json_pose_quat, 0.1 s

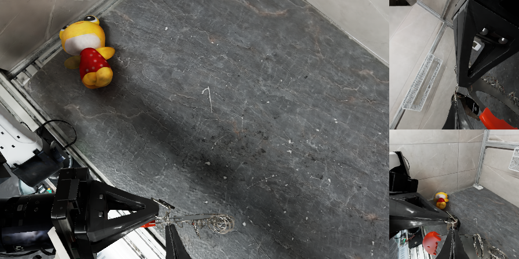R 110 -4 373, 47 86 -19, 88 -48 0, 1. L 107 42 370, 76 -63 -13, -43 -35 -84, 2. Camera 145 -2 750, 19 18 -97, 70 -71 0
{"right": {"position": [0.110, -0.004, 0.373], "rotation": [0.326, -0.662, -0.393, -0.548], "gripper": 0.001}, "left": {"position": [0.107, 0.042, 0.370], "rotation": [0.102, -0.499, 0.563, -0.651], "gripper": 0.002}}

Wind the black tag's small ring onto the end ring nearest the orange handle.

{"right": {"position": [0.115, -0.012, 0.371], "rotation": [0.313, -0.671, -0.385, -0.551], "gripper": 0.000}, "left": {"position": [0.103, 0.042, 0.369], "rotation": [0.051, -0.501, 0.634, -0.587], "gripper": 0.000}}
